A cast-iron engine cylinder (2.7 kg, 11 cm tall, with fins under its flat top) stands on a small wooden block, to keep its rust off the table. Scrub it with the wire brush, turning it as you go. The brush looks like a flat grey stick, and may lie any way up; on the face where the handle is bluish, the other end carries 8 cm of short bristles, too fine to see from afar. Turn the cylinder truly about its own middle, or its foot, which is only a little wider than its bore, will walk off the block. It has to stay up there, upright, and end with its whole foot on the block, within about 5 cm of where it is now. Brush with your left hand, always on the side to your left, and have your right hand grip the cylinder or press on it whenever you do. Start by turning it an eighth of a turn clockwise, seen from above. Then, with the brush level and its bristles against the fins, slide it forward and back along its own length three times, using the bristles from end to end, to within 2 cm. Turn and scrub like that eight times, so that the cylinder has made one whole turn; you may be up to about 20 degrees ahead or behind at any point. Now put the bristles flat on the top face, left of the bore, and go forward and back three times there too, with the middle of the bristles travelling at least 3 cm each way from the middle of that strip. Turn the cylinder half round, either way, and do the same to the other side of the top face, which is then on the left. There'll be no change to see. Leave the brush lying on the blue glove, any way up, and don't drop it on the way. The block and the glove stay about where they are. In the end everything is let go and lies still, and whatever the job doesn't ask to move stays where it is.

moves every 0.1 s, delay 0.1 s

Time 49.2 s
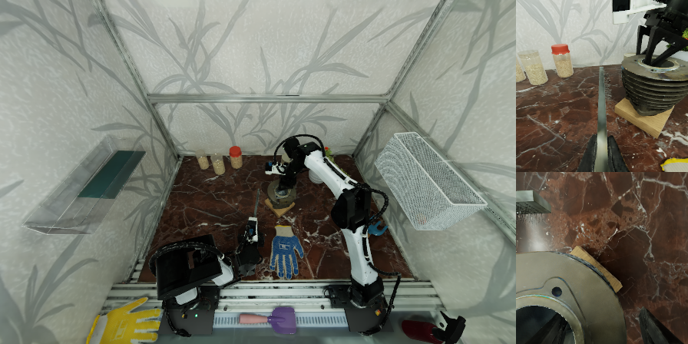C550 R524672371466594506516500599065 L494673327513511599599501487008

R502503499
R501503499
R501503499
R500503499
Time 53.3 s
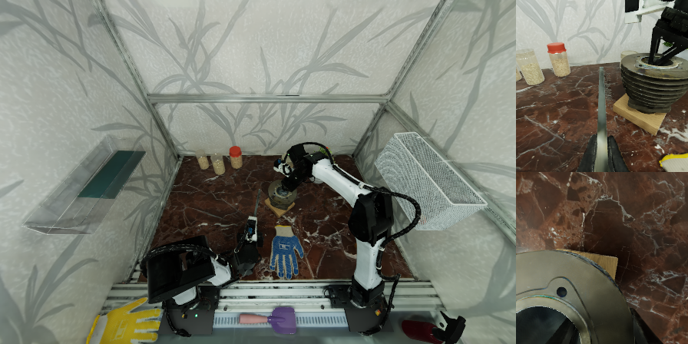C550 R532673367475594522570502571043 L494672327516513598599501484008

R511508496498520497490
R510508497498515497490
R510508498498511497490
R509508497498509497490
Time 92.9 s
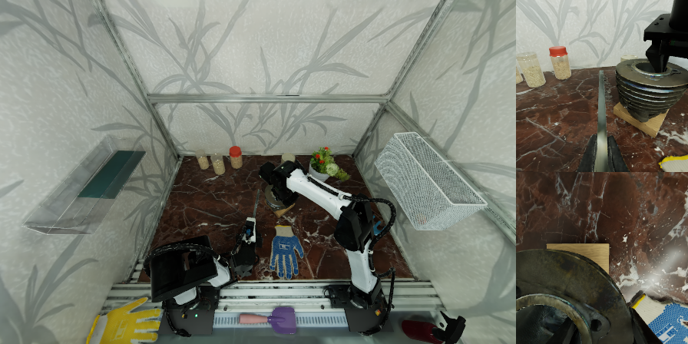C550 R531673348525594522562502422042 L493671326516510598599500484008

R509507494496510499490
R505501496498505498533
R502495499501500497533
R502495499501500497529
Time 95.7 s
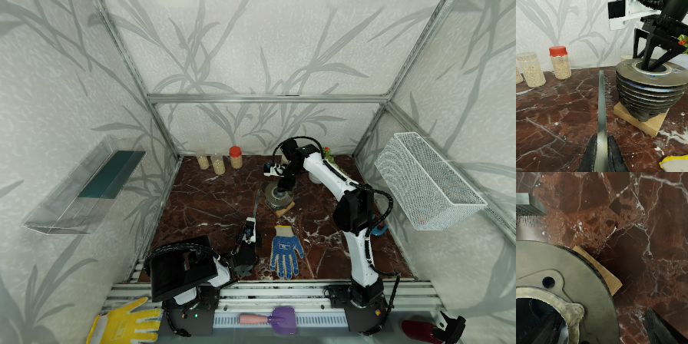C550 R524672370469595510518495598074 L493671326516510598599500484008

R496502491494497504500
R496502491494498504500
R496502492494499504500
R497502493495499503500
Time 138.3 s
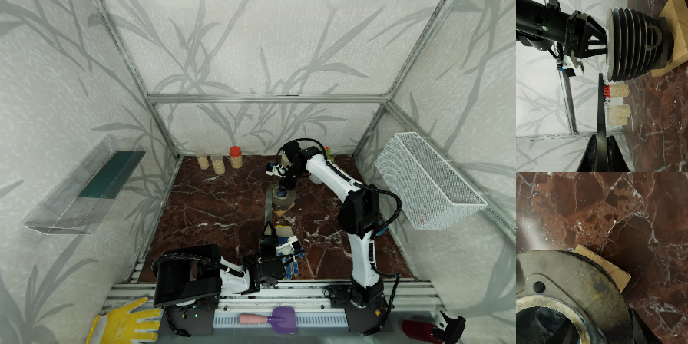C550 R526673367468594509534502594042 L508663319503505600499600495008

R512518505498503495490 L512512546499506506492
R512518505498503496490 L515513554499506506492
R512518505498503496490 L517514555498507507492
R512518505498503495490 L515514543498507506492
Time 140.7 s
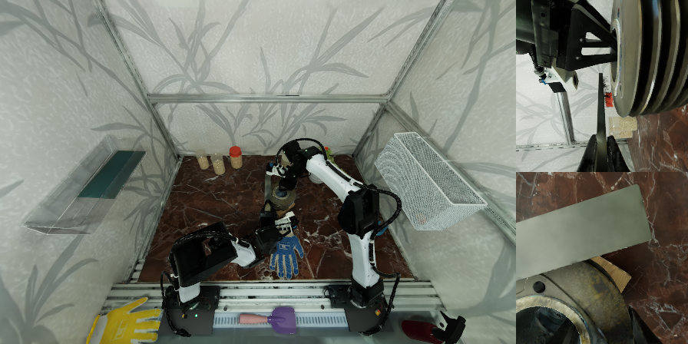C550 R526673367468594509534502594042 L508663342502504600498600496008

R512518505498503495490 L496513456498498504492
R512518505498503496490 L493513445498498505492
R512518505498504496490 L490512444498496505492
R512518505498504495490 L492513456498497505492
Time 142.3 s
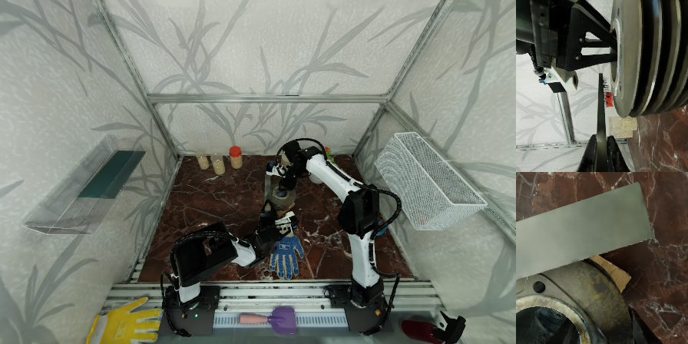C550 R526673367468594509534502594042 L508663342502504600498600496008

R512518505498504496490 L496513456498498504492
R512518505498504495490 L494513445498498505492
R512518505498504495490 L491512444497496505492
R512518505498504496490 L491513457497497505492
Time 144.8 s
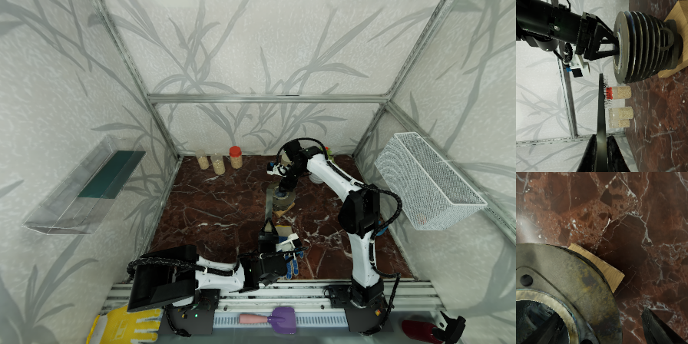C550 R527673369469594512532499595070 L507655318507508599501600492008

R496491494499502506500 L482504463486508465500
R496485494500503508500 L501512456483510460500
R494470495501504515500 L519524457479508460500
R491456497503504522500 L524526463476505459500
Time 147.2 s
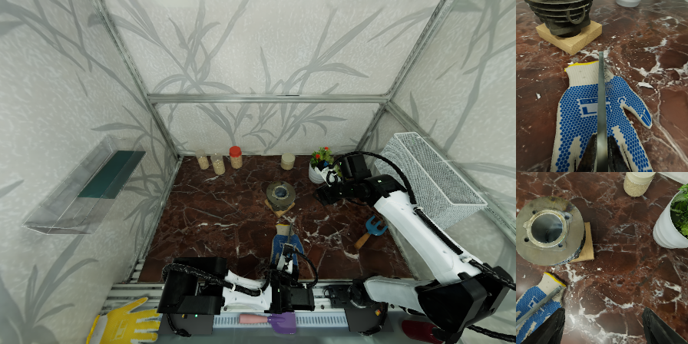C550 R560648344472584547586500550070 L526690296526552581596494473008

R497498499 L488526497500502508500
R498499499 L488520497501502509500
L488517497501502509500
L487516497501502509500
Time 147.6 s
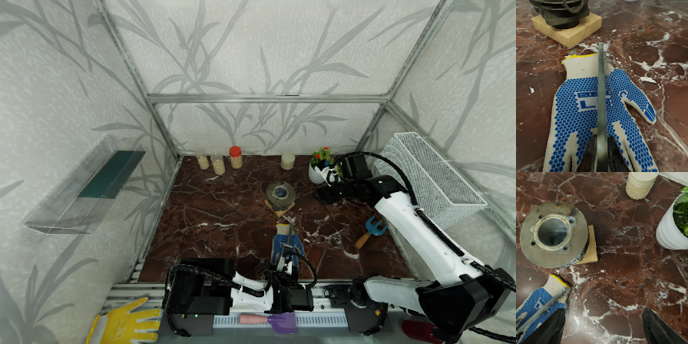C550 R559647343470583548586502551070 L526692295527553581596493473008

L487516497501502509500
L487516497501502509500
L488514498501502509500
L490510499500501507500
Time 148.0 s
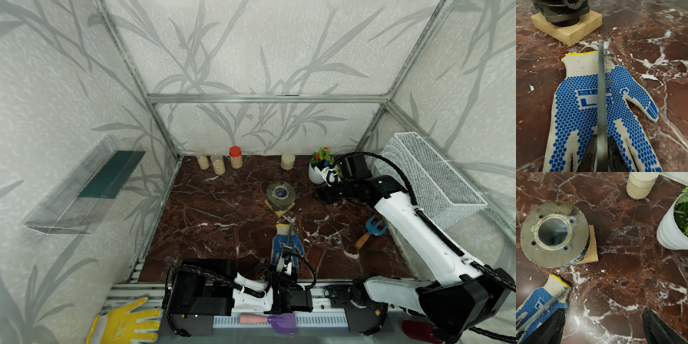C550 R559647343470583548586502551070 L526694295526553581596494472008

L493505500500501505500
L496502500500500504500
L497501500
hold
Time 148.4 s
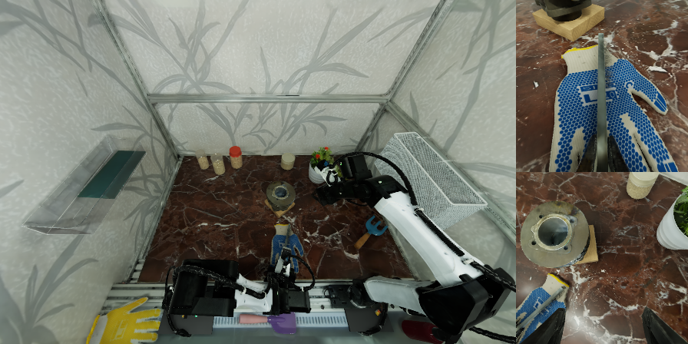C550 R559647343470583548586502551070 L523696295524554581596500472008

hold
hold
L503499500
L504498500
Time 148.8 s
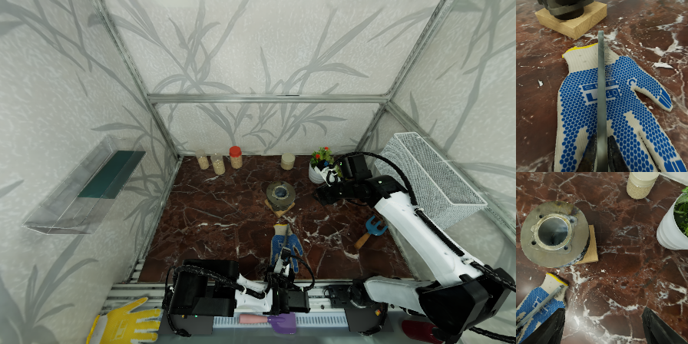C550 R559647343470583548586502551070 L522697295523554581596502472008

L504498500
L504498500
L504497500
L504497500
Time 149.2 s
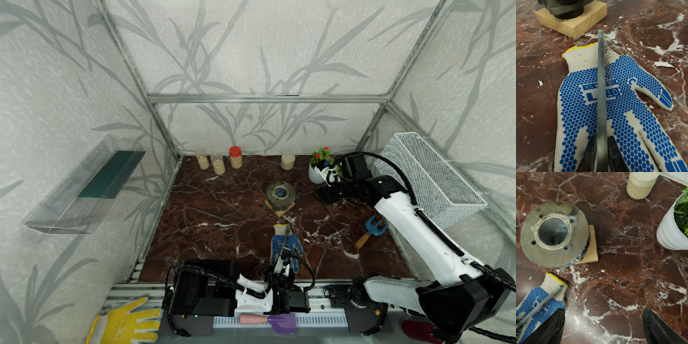C550 R559647343470583548586502551070 L523697295523554581596502472008

L503498500
L503498500
L502498500
L502498500
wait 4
L500499501501500499540
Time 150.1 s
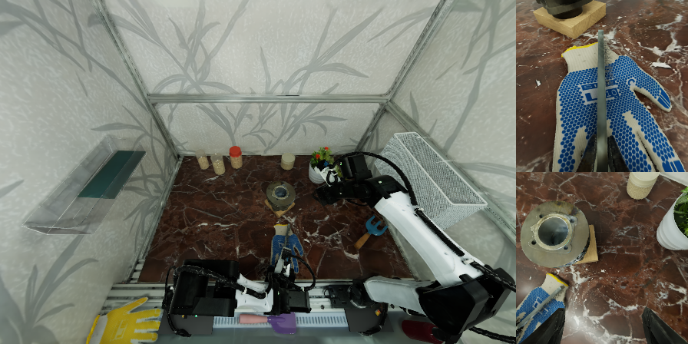C550 R559647343470583548586502551070 L523696295523555580596501472008

L500498501501500499540
L500495501501500499525
L499492501
L499480501
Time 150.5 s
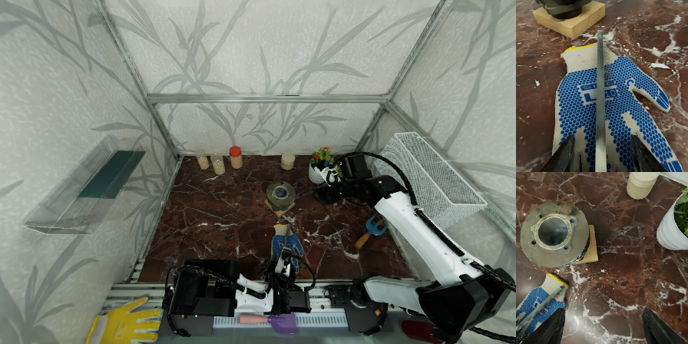C550 R559647343470583548586502551070 L523696295524555580596501472049

L499468501
L490451502496500501500
L480441503491500502500
L475441503489500504500
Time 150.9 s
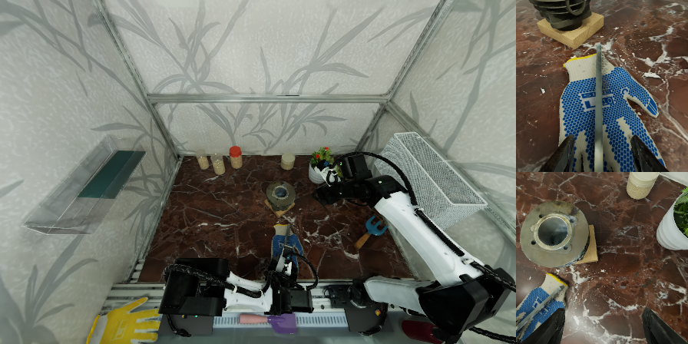C550 R559647343470583548586501551070 L524685294526556579596497471049

L473448504490500506500
L477467502492500509500
L479482500494501510500
L483493500496501509500
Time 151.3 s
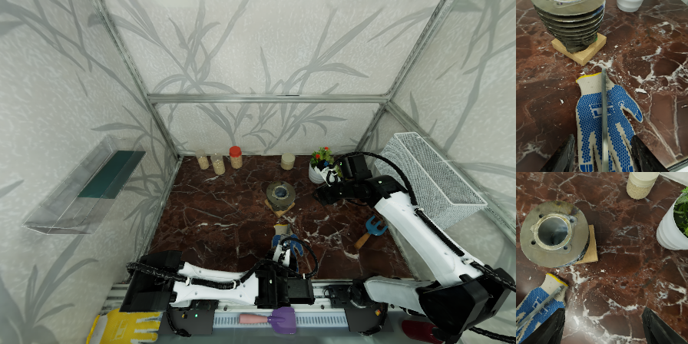C550 R559647343471583548586501551070 L520670295525563574596496471049

L486497501498500506500
L490496502
L494494502
L496493502
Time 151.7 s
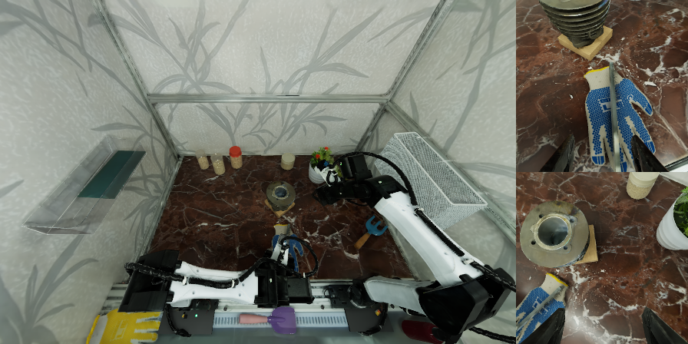C550 R559647343471583548586501551070 L517671295521565573596501471049

L496493502
L497493502
L498495502
L500498501
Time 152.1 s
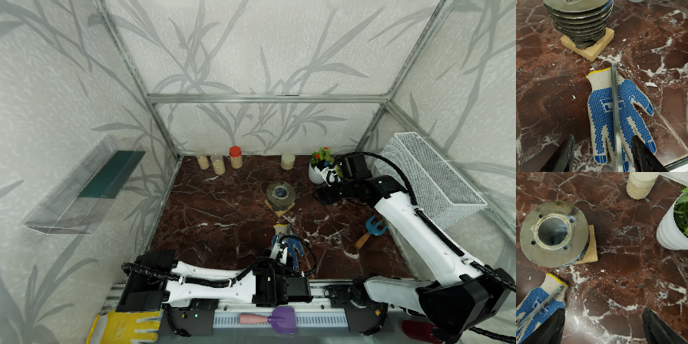C550 R559647343471583548586501551070 L516669295522565573596500472049

hold
hold
hold
hold
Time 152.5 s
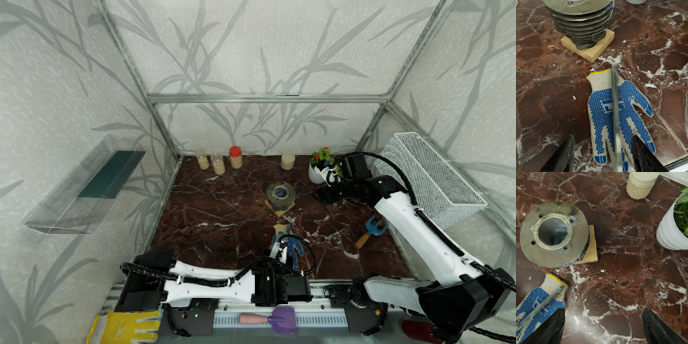C550 R559647343471583548586501551070 L516669295522565573596500472049

hold
hold
hold
hold
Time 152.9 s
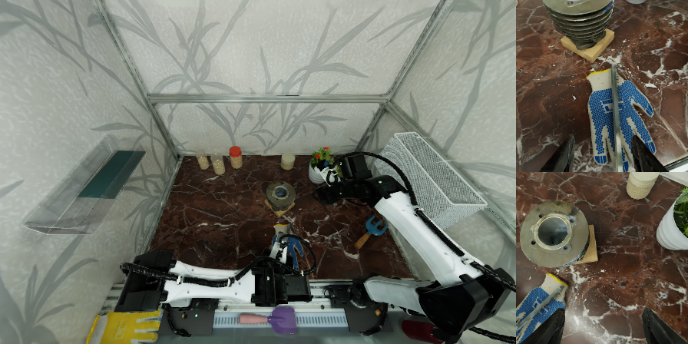C550 R559647343471583548586501551070 L516669295522565573596500472049

hold
hold
hold
hold
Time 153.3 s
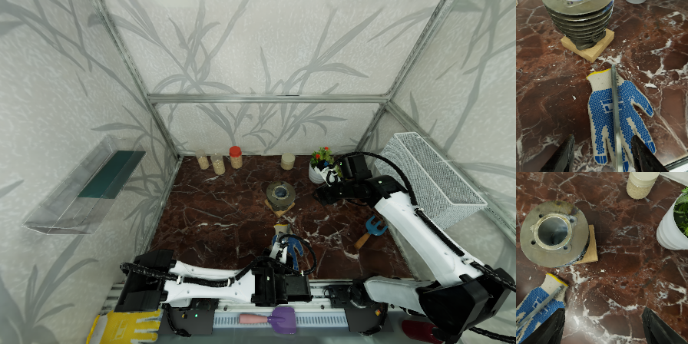C550 R559647343471583548586501551070 L516669295522565573596500472049

done
